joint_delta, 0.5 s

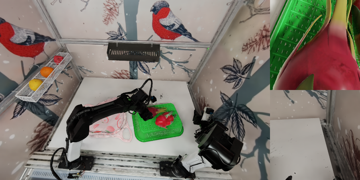R joints -46 94 23 58 -41 -8, 335 -491 128, 98 -7 -20, -7 -100 -1, 44. L joints -51 117 98 -36 14 2, 302 -130 137, 16 -57 -81, -85 -49 18, 80. Camera -55 -59 814, 64 4 -77, 6 -100 0

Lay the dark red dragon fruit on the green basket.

R500500500500500500501 L500500502500501500464
